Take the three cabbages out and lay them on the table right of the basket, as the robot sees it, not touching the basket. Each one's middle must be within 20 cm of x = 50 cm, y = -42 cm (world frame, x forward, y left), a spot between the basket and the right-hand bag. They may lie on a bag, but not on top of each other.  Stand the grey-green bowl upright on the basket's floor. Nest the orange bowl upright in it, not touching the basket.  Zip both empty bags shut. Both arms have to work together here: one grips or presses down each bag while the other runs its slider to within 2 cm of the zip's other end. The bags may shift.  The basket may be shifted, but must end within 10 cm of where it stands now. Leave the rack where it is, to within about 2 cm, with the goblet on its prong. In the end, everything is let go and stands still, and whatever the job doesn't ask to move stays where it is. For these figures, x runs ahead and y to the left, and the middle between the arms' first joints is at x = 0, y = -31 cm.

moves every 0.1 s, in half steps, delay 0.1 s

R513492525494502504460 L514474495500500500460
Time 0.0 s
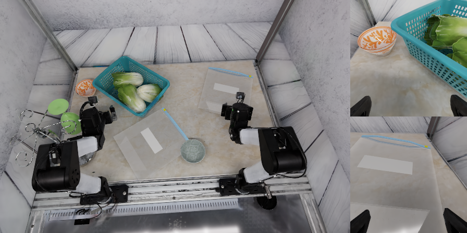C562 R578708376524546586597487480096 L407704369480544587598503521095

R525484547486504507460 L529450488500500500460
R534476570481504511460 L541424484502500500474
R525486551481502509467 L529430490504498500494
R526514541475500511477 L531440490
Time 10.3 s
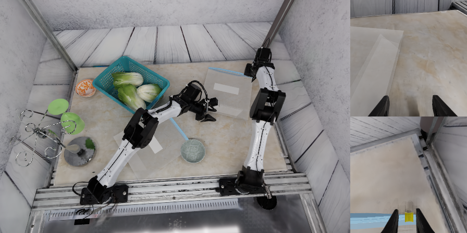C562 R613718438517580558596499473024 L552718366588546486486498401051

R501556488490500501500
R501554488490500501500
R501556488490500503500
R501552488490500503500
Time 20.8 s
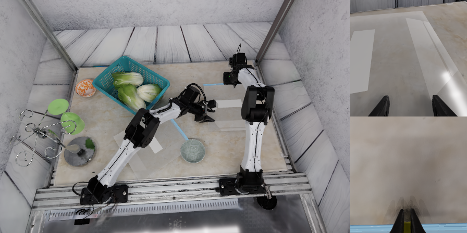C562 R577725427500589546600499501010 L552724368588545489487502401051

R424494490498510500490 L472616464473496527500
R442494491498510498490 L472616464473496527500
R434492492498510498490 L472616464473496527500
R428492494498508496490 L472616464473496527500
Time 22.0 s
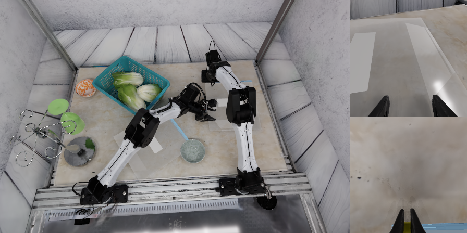C562 R546720426498589545600502501010 L553722369590543490486505401051

R472528500498508492490 L466630458468494532500
R468526500500510492490 L468630456468496532500
R460526500500510494490 L468630456468496532500
R458526500500510494490 L468630456468496532500
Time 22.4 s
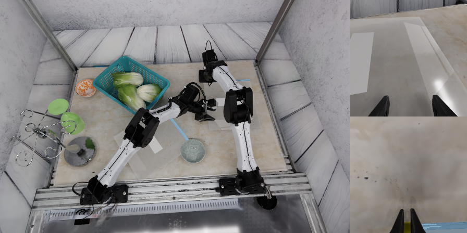C562 R543721427499589545600501501010 L552723369589544490487505401051

R458524500500510496490 L470628454468496530500
R462524500500510496490 L473628452468496530500
R462524498500512496490 L473628452468496530500
R462524500502512496490 L475628453468496530500
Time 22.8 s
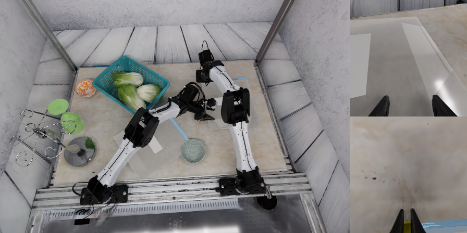C562 R540721427499590544600500502011 L552723370589544491487504401051

R464524500502512496490 L475628451468496530500
R470522500502510498490 L475628451468496530500
R476522501502510498490 L475628451468496530500
R478524501502510498490 L475628451468496530500
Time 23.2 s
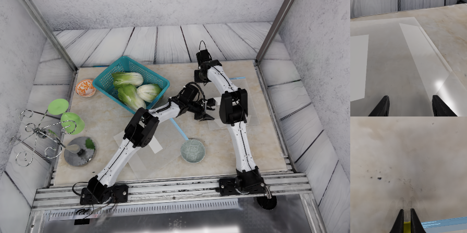C562 R538721427500590544600499502011 L552723370589544491487504401051

R478524501502510498490 L475628451468496530500
R478524501502510498490 L475628451468496530500
R480522501502510498490 L475628451468496530500
R486516501502508498490 L475626451468498530500
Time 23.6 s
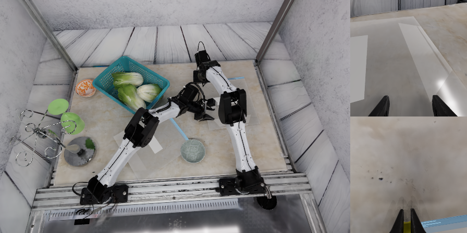C562 R537722427502590544600498500011 L551723370589544491488504401051

R496508502 L477622449468498528500
R504500502 L479620451470498528500
R506498504 L479618451471498526500
R506498502 L479618451471498526500
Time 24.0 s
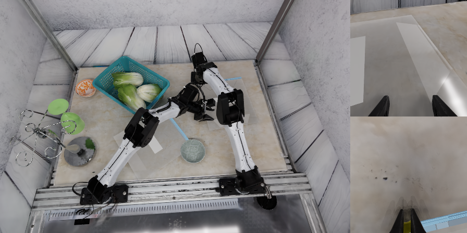C562 R535724426503590544600498497011 L551724370589545491488504401051

R506498502 L479618451471498526500
R504498502 L479618451471498526500
R496498500 L479620451471498526500
R488498499 L479620451471498526500
R484498497 L479618451471498526500
R484498499 L479618451471498526500
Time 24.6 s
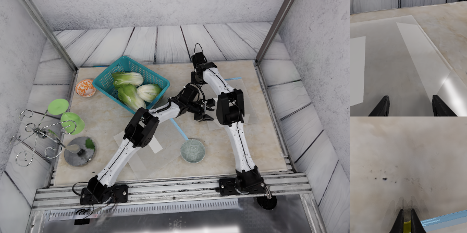C562 R535724427503589545600498496011 L551724370589545491488504401051

R478498497 L479620451471498526500
R474498497 L479620451471498526500
R470498494 L479618449471498526500
R470498494 L479618449471500526500
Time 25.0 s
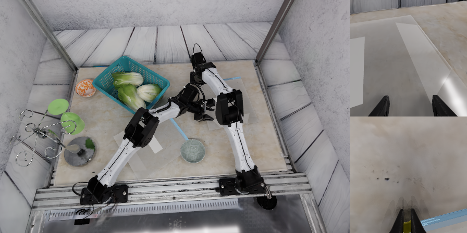C562 R534724426504589545600498495011 L551724370589545491489504401051

R474498495 L479618449471500526500
R480496495 L479618449471500526500
R484498497 L479618449471500526500
R488498497 L479618449471500526500
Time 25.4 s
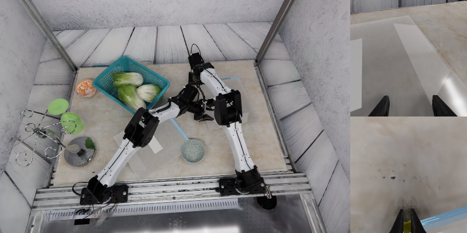C562 R532724426504589545600498495011 L551724370589545492489504401051

R490498497 L479618449471500526500
R490498497500494500490 L479618449471500526500
R492498498500494500490 L479618449471500526500
R492498498 L479618449471500526500
